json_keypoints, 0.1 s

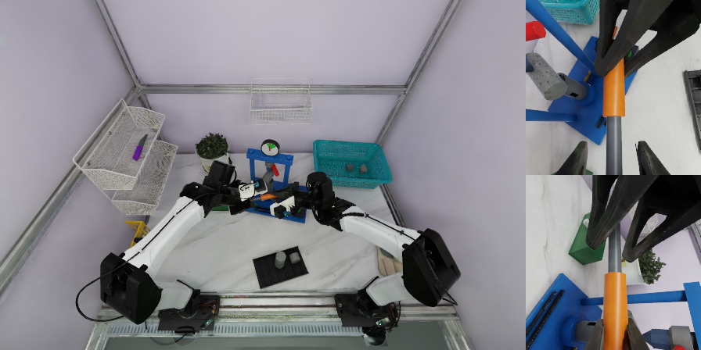R 319 12 218, 39 85 -34, 50 12 86, 18. L 299 89 222, 35 -61 -71, -94 -24 -25, 40. Camera -117 57 869, 63 -1 -77, -1 -100 0
{"right": {"points": [272.1, -90.6, 259.1, 309.3, 9.7, 201.5, 328.2, 14.2, 233.9]}, "left": {"points": [256.3, 162.4, 306.6, 270.3, 81.5, 214.0, 326.8, 96.2, 229.4]}}

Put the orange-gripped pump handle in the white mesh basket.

{"right": {"points": [272.0, -90.6, 259.0, 312.8, 10.6, 207.6, 324.6, 13.3, 227.8]}, "left": {"points": [256.2, 161.9, 305.2, 270.4, 81.3, 212.6, 326.2, 95.9, 227.6]}}
